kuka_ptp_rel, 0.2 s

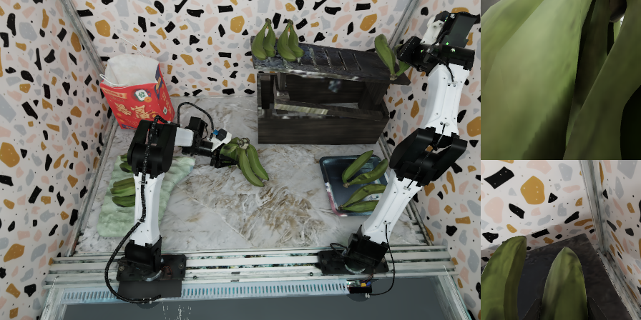R joints -25 121 137 -46 -19 13, 545 -493 364, 88 -5 -47, -24 -91 -35, 35. L joints -14 134 81 -20 76 69, 382 43 48, -16 -96 -22, -99 15 6, 60. Camera -179 46 851, 56 -2 -83, -3 -100 0

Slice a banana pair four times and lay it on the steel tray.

R: PTP_REL {A1 0.23, A2 0.67, A3 -4.71, A4 3.69, A5 0.83, A6 -0.49}
R: GRIP(28.7)
L: GRIP(53.9)
